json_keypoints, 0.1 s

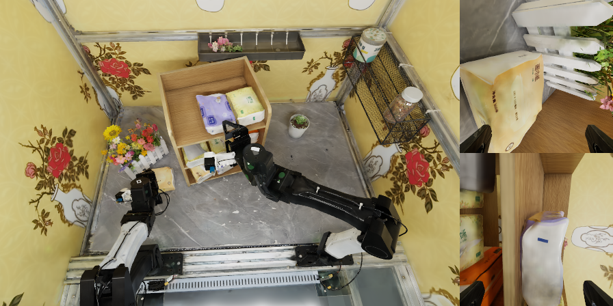R 333 27 343, 89 43 -15, 13 7 99, 88. L 295 328 96, 80 12 -59, 58 9 81, 88. Camera -107 47 977, 51 -3 -86, -5 -100 0
{"right": {"points": [226.0, -23.8, 361.1, 325.9, 23.4, 289.4, 340.2, 31.4, 396.7]}, "left": {"points": [198.7, 313.2, 166.1, 326.2, 332.8, 139.8, 263.6, 323.3, 52.0]}}

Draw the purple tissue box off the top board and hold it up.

{"right": {"points": [262.5, -9.3, 356.4, 359.8, 39.9, 282.5, 375.7, 49.3, 389.5]}, "left": {"points": [172.8, 310.2, 212.6, 297.8, 328.3, 175.2, 227.5, 318.1, 93.0]}}
